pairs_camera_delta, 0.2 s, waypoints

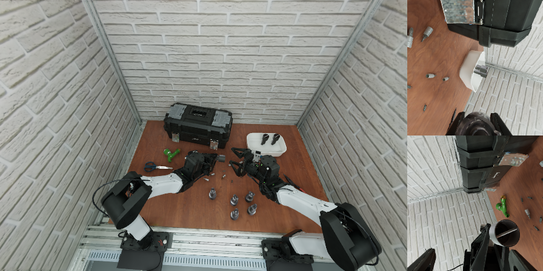R 142 100 785, -67 -42 61, -1 83 55, 80. L 58 114 840, 62 -31 72, 11 -88 -46, 24. Camera 870, -1 -64 -77

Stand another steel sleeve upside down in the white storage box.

R: position x=-1 y=+8 z=+0 rotation rx=-0.8 ry=-0.1 rz=+0.1 grip=+1 | L: position x=+6 y=-33 z=-20 rotation rx=+4.6 ry=+3.0 rz=-4.5 grip=-24
